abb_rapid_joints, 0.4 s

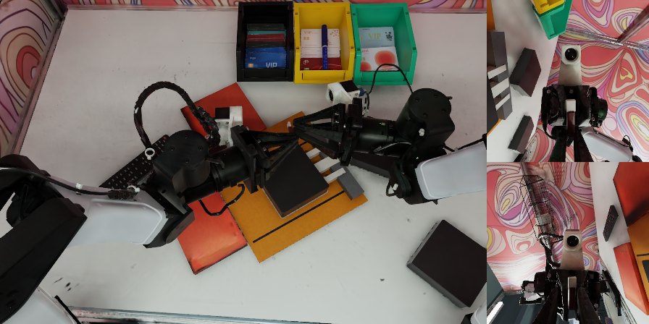R joints 15 114 39 73 -67 102, 336 -55 146, 15 99 1, -22 4 -98, 21. L joints -41 104 34 63 22 -99, 307 -37 148, 46 -88 -11, 23 0 97, 6. Camera 18 3 696, 42 6 -91, 2 -100 -5
T_ROB_R: MoveAbsJ [15.0,113.7,39.1,72.7,-67.2,101.8], vmax, fine, tool0;
T_ROB_R: g_MoveTo 20.9;
T_ROB_L: MoveAbsJ [-40.9,103.7,34.4,62.8,22.5,-99.0], vmax, fine, tool0;
T_ROB_L: g_MoveTo 5.9;

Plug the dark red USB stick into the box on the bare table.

T_ROB_R: MoveAbsJ [15.4,114.7,39.3,73.3,-67.3,102.9], vmax, fine, tool0;
T_ROB_R: g_MoveTo 19.9;
T_ROB_L: g_MoveTo 0.0;
